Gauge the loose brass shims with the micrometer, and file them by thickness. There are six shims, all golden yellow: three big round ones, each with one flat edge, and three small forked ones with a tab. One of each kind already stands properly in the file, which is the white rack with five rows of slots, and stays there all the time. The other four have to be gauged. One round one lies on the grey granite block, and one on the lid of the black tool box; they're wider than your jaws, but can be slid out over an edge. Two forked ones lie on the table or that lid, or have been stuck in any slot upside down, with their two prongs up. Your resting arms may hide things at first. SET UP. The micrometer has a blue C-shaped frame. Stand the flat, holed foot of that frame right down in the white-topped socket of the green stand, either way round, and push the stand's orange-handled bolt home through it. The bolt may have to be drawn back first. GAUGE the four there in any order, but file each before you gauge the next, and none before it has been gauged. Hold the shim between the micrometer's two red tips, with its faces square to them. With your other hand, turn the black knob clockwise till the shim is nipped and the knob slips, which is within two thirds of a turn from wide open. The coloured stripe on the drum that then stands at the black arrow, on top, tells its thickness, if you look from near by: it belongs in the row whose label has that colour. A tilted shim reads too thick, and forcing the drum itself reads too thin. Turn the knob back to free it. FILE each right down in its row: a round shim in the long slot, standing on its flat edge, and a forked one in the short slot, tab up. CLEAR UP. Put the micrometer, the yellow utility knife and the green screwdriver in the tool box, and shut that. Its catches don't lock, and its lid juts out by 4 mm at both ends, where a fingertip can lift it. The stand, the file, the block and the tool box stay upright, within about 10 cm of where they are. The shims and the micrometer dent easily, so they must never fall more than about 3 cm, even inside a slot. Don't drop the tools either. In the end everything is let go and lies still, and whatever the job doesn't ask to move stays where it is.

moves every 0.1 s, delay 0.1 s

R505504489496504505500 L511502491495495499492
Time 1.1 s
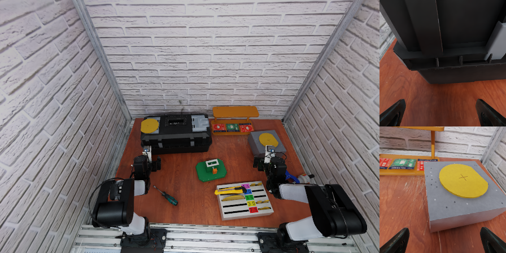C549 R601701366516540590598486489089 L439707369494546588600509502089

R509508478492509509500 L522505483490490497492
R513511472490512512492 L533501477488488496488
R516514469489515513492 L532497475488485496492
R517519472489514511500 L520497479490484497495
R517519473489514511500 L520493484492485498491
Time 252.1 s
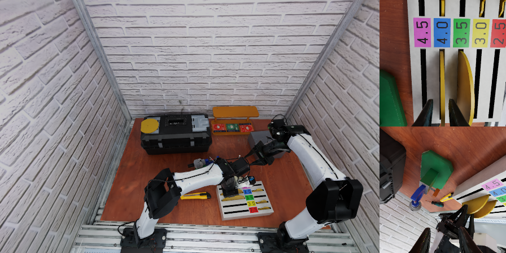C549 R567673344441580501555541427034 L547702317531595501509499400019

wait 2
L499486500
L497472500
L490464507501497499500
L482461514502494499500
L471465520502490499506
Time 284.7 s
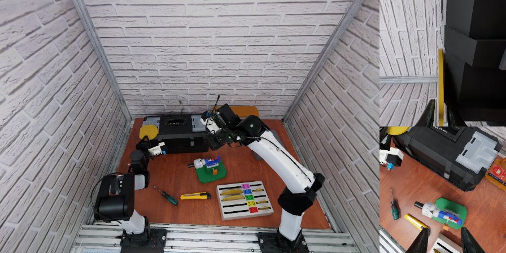C549 R519645353465583544578500563040 L437679382496504600500600496012

L500497498502499501490
L500497498
L500498498
L500498498
L500498498
L501498498
L500499498
L500498498
L499498498
L500499498
L500499498
L499499498
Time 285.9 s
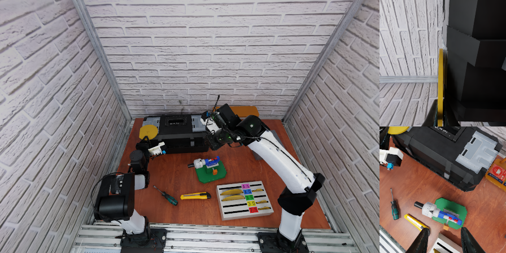C549 R519645353465583544578500563040 L437678382496502600500600498004

L499499499
L499499499
hold
L499498499
L499498500
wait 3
R500502498494504503500 L500486496
R500504495488507507500 L500472491
R500505493482510510500 L512472484500498493497
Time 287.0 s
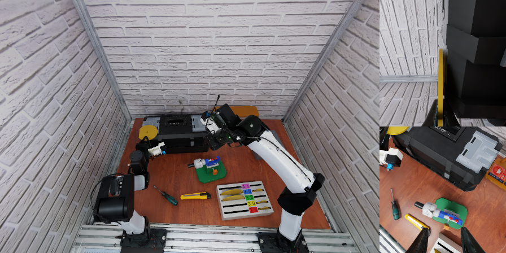C549 R519645353464583542579503562040 L436677381494505600499600495004

R501505491479511511500 L525473479501497487497
R503503494483509508500 L525478486503499487497
R503502494484510508505 L527482485504497484497
R502502495483510509500 L525483484504494481497
R502501496485509508500 L520481484506492482497
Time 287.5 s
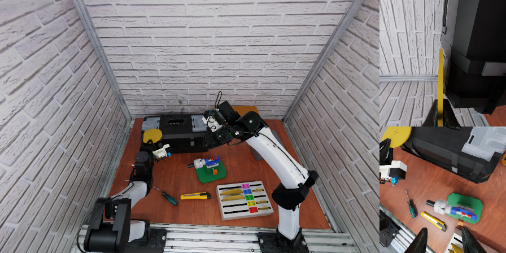C549 R518646352458585531583523550044 L446675372491513599510599488004

R502501499485509508500 L526478484507495481497
R502502498485509508500 L529478485507496481496
R501501498485509509500 L533477483508497480496
R502501498488507506500 L524477489508498484497
R501499499489507507500 L523477489508498482496
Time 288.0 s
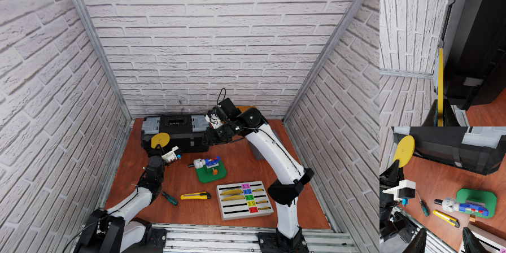C549 R518647353452585523585538537044 L461674364492515598525596487004

R500499500488507508500 L526476488508498481496
R501500500487509509500 L533473484509497478497
R502500501489507507500 L529471490510499481496
R501501500489507507500 L527471491509498479497
R500502501488507508500 L527470491509497478496
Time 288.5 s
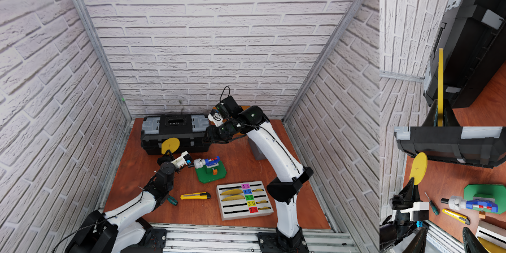C549 R517646353447583518584548525044 L471676358495519598536592484004

R500503501487508509500 L534467489508497475497
R500502502489506507500 L531465494509499478497
R500499501490507508500 L531464496508499477497
R500496500489507509500 L533469495507498478497
R501498501487508510500 L540473492505499478496
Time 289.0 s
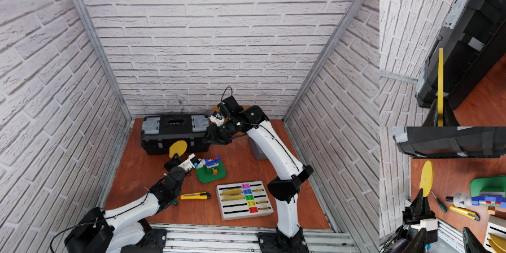C549 R517648354443581512582556513044 L481674352498519598547587485004

R503495500491506508500 L535476496505500481497
R503495500490507509500 L532477496503499481497
R502493498489507509500 L529477497503497481497
R503491498489508510500 L530476497502497481497
R505489498492507509500 L532476497503499482497
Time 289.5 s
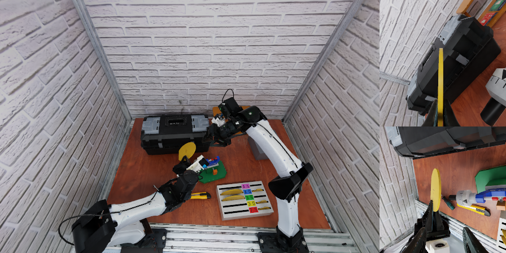C549 R517651355437578505577563495044 L495672347503520598558579482004

R505491497494505506500 L525476500503499484496
R505489496496504505500 L520477502503498486497
R505488496498503505500 L518477503504499488496
R506490496498502504500 L517477503504499488497
R507490497498502504500 L517477503504499489497
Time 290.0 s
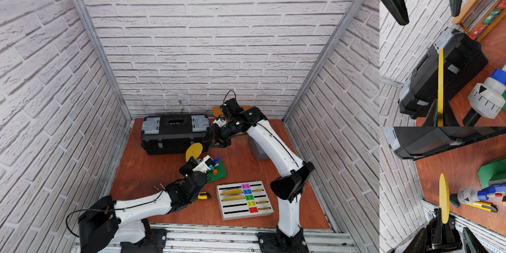C549 R518653355435576502575564486044 L501671345506521598563575480004

R507488498499502504500 L517476503504499489496
R507490497498502503500 L518476503504499489497
R507490496498502503500 L516477503504499489496
R506489496499502503500 L513479503504499490496
R506490496 L510480504504498490497
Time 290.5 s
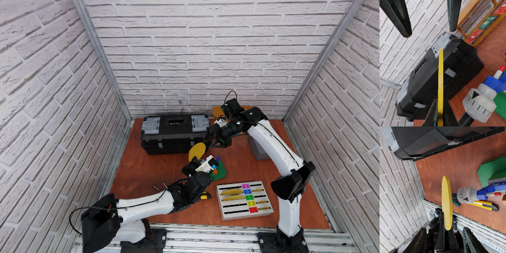C549 R518654356434575502574565484044 L504670345507521597564574479004

R506488496 L509480504504498490496
R505487496501501503500 L509480504504498491497
R505486496501500503500 L509480504504499491497
R505488497 L508482504503499492497
R503493497 L505487503503499493497
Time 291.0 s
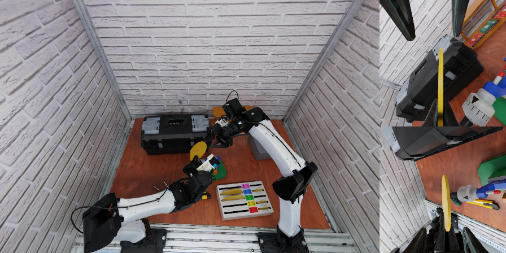C549 R519652355433574502573566483044 L506666346507519598568571481004

R501498498 L503492502502499496497
L502497500
hold
hold
hold
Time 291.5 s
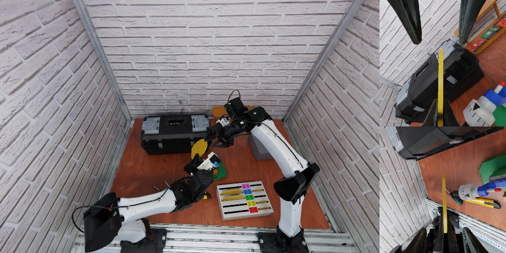C549 R520651355432574502572567483044 L507665346507517598570569483004

hold
hold
hold
hold
hold
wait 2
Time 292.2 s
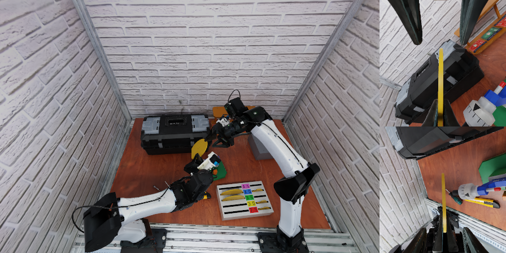C549 R520651355432574502572567483044 L507664346507517598570569483004

hold
R496505500
R491510500
R489514500500500500500
R488515499
R488511499501500501500
R492503501
R493502501503501502500
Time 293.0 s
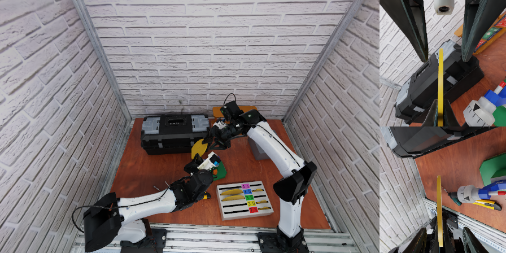C549 R517656354433574500573566483044 L507664346507517598570569483004

R493501500502501501500
R492504498
R491505498502501501500
R494505499
R497503500
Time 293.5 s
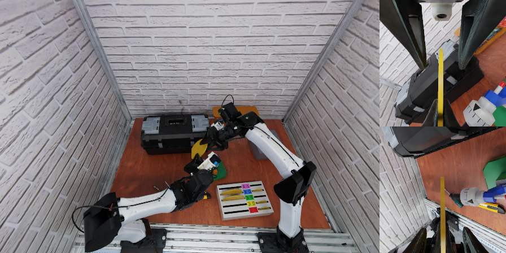C549 R514658354432573500572567485044 L507664346507517598570569483004

R498498502
R499498501
hold
hold
R499499499501501500460
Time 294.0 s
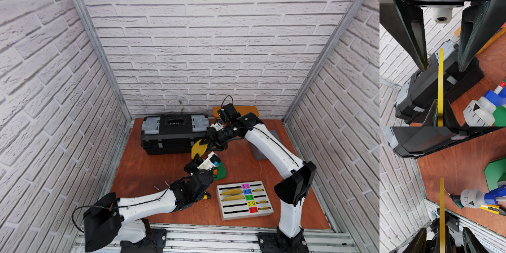C549 R514658354431573501572568485044 L507664346507517598570569483004

R499500499500501499460
R499501500500500499476
hold
hold
hold
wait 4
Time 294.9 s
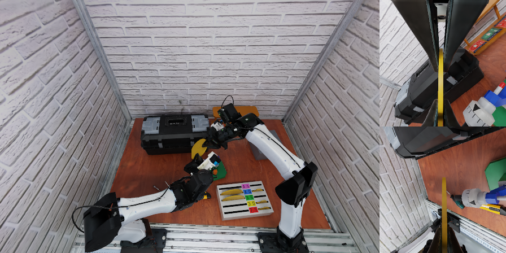C549 R514657354431572502571568485004 L507664346507517598571568483004

R500502500
R500503500 L499502500
R500503500 L499502500
R499504500 L499502500
R499504500 L499502500
R500503500 L499503500
R500503500 L499502500
R500503500 L499502500
R500503500 L499502500
R500503500 L499502500
R500503500
R500503500
